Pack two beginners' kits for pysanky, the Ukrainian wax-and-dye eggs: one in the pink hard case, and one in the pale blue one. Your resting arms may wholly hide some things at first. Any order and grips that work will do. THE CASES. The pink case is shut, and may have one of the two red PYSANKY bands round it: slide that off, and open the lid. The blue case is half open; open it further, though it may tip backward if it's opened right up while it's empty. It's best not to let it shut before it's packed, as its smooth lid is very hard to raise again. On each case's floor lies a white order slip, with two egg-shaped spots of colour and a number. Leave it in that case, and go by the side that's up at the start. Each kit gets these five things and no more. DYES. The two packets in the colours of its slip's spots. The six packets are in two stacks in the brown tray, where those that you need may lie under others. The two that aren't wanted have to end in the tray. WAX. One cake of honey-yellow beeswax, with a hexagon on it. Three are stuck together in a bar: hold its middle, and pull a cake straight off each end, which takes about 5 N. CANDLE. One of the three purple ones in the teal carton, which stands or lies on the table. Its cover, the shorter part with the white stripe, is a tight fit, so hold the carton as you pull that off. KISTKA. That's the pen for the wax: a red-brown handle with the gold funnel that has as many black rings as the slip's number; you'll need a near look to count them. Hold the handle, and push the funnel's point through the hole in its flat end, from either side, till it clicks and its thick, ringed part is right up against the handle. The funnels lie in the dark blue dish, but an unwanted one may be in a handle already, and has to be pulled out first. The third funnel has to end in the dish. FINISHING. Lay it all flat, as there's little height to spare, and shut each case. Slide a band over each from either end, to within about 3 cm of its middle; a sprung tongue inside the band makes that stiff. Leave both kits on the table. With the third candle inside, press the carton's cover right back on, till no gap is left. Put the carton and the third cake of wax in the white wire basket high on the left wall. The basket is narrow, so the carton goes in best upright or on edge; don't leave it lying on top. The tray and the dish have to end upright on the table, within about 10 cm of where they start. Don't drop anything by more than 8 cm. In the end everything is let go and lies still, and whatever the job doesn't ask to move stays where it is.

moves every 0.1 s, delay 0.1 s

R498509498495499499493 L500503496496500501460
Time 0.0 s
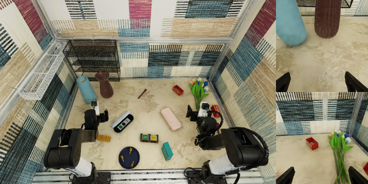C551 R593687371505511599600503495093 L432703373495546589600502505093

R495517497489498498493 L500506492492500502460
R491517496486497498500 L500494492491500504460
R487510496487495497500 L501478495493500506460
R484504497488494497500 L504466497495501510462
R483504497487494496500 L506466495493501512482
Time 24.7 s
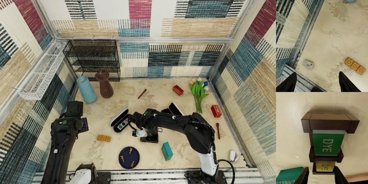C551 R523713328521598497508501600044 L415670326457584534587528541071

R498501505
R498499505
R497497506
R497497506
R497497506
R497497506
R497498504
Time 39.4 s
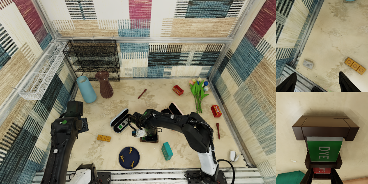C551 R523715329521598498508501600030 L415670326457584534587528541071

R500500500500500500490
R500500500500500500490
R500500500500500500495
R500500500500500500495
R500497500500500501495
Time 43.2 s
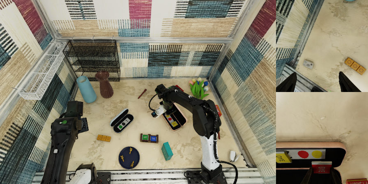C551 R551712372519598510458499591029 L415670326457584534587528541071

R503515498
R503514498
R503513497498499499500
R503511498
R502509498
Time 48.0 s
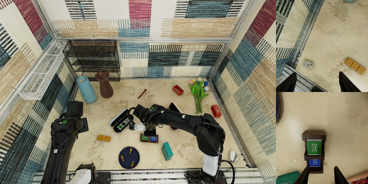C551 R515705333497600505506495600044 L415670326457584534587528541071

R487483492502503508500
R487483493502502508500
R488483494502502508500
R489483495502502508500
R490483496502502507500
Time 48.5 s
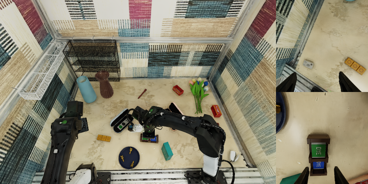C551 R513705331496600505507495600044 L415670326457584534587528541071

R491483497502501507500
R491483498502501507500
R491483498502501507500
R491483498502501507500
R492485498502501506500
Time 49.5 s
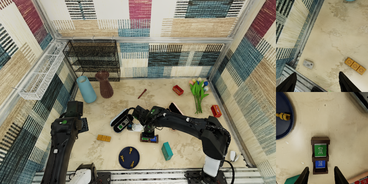C551 R510700330489599507509494599044 L415670326457584534587528541071

R499504501499500499500
R499507501
R499516501498500496500
R499524501496500494500
R499524501496500494500
R499524501496500494500
R499520502497500495500
R498519502497500495500
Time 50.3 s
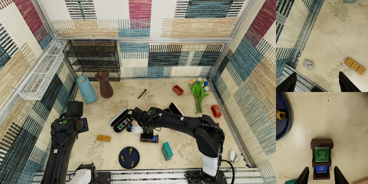C551 R511706330494600504509497600044 L415670326457584534587528541071

R499517502497500496500
R500516502498500496500
R500515501498500496500
R500516502498500496500
R500516502497500495500
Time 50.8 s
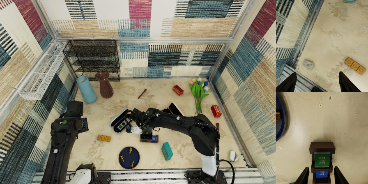C551 R510710330497600502508498600044 L415670326457584534587528541071

R500515502498500496500
R500513502498500496500
R501511501498500497500
R502510501498500497500
R502509501498500497500
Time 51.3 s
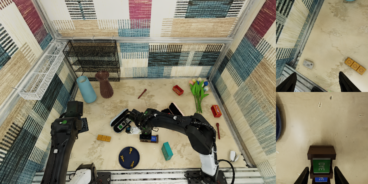C551 R510712330498600501508499600044 L415670326457584534587528541071

R502509501499500497500
R502509501499500497500
R502509501499500497500
R502507501499500497500
R501504501
hold
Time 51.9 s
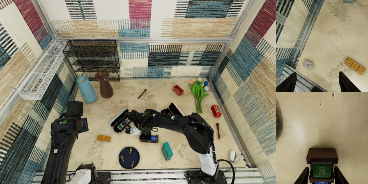C551 R510714330500600500508500600044 L415670326457584534587528541071

R502499501
R503500500
R503500500
R502500500
hold
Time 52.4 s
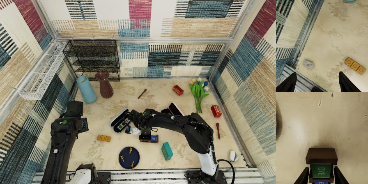C551 R510714330500600500508500600044 L415670326457584534587528541071

hold
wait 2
R500500500500500500495
R500500500500500500495
R500500500500500500490
R500500500500500500490
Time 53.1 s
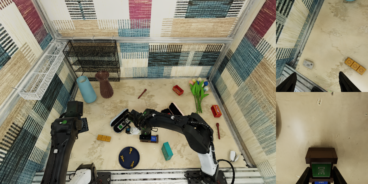C551 R510714330501600500508500600038 L415670326457584534587528541071

R500500500500500500490
R500500500500500500490
R500500500500500500490
R500500500500500500490
R500500500500500500495
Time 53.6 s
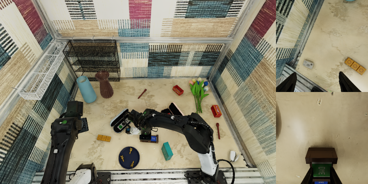C551 R510714330501600500508500600029 L415670326457584534587528541071

R500500500500500500495
R500496500500500501495
R500493500501500502505
R500486500502500504500
R499480500503501505500
R498468502505503509500
R496457503506506512500
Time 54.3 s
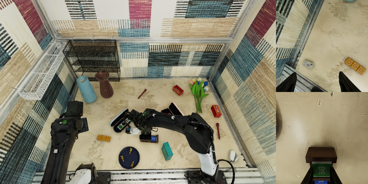C551 R510713331500600501509499600029 L415670326457584534587528541071

R487464513506513512500
R479476523504518511500
R480489521502516507500
R477499524500518506500
R476505525499519505500
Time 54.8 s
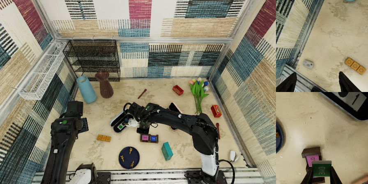C551 R504702337489599508524495597029 L415670326457584534587528541071

R478505521499516504500
R476503523499518505500
R475502526499520505500
R479501522500517505500
R478503523500517505500
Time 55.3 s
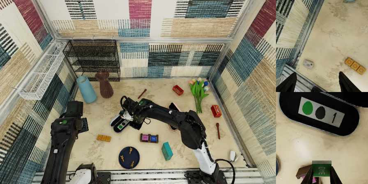C551 R495704347486598511543496590029 L415670326457584534587528541072

R478504524500518505500
R478502523500515505500
R478504523501514505500
R480504521501513505500
R481503519501511505500
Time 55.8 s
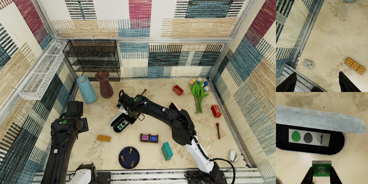C551 R487706357483598514559499580029 L415670326457584534587528541072

R485510515501508504500
R489514511501506502500
R490516510501504502500
R491511510501503502500
R492509508502502502500
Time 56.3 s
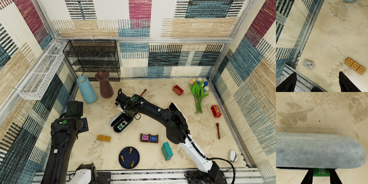C551 R482710361482597515565500576029 L415670326457584534587528541072

R493507507502502503500
R494507506502502502500
R495511506
R496513505
R496514504
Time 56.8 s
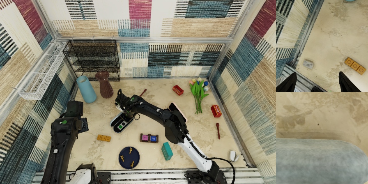C551 R481712362481597516566501575029 L415670326457584534587528541072

R497515503
R498514503
R498512503
R498509503
R498508503
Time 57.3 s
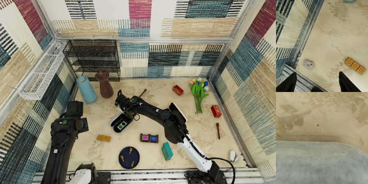C551 R481714362481597516566501575029 L415670326457584534587528541072

R498508503
R498505503
R498504502
R499502501
hold
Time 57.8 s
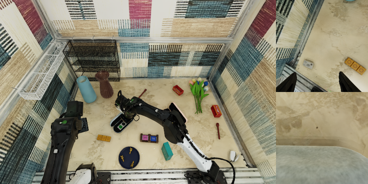C551 R480716363481597517567500574029 L415670326457584534587528541072

hold
hold
hold
R501500499499500499514
R501500499499500499509
hold
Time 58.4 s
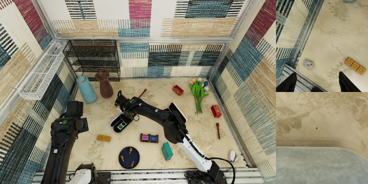C551 R480717363481597517567500574036 L415670326457584534587528541072

R501497499
R502490498500500500500
R504488497499500499500
R506477495500498499500
R508465494500497500500
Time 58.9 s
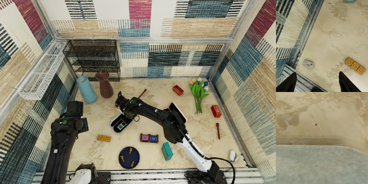C551 R482717362483597515567500574038 L415670326457584534587528541072

R512457488501492499506
R516447483502488498506
R521447476502483497500
R526456469501479494500
R529471463500476491500
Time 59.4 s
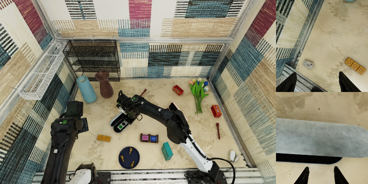C551 R488709358487598512560498580043 L415670326457584534587528541072

R529481461499475490500
R529484460499475489500
R528481463499475490500
R525478466500477492500
R523478471500479494500
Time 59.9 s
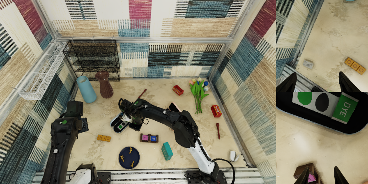C551 R498708344500600506537495593043 L415670326457584534587528541072

R519480476500483495500
R516482480500486496500
R514484482500488497500
R514484482500489497500
R512483484500491498500
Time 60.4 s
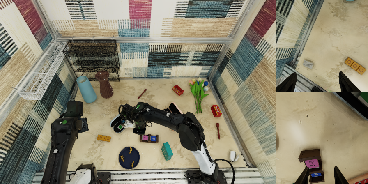C551 R504706337506600504521494598043 L415670326457584534587528541072

R510482486500492499500
R509483487500492499500
R510484486500492499500
R509484487500493499500
R508484487500494500500
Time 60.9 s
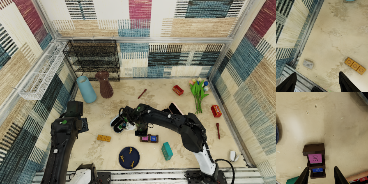C551 R507706334509599504514495599043 L415670326457584534587528541072

R507484489500495500500
R507484490500495500500
R505485491500496501500
R505485492500496501500
R505485492500496501500
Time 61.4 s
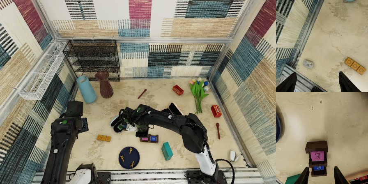C551 R508706332510599504512495599043 L415670326457584534587528541072

R504484493500497501500
R504484493500497501500
R503486494
R503492495
R502499497
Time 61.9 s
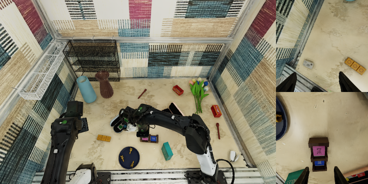C551 R508702331509599505510494599043 L415670326457584534587528541072

R502503499
R501503500
R500503500
R500503500
R499502501
R499502501
R499502501
R499502501
R499502501
R499502501
R499502501
R499502501
R499502501
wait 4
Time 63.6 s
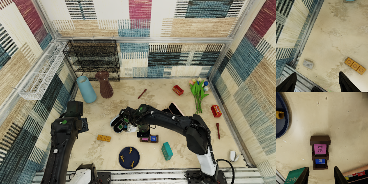C551 R509702331510599504509495599043 L415670326457584534587528541072

hold
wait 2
R499502501
R500505500500500499500
R501514500498500497500
R503521499497500494500
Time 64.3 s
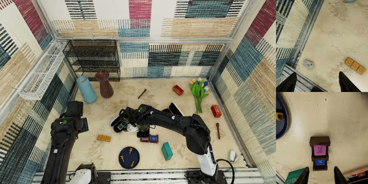C551 R509702331510599504509495599043 L415670326457584534587528541072

R503518499497500495500
R503516500497500496500
R502512501498500497500
R502512501498500497500
R502511501498500497500
